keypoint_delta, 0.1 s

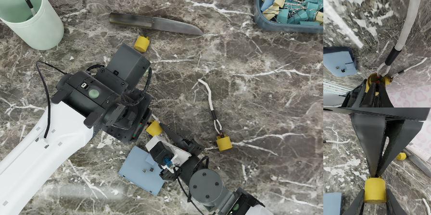R 9 684 53, -61 35 71, 67 -24 70, 31. L -21 667 77, 36 93 -7, 46 -11 88, 8. Camera 768, 2 99 16, 100 -2 0

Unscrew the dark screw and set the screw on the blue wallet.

R500500500521493522479508478 L500499499499500495505499505
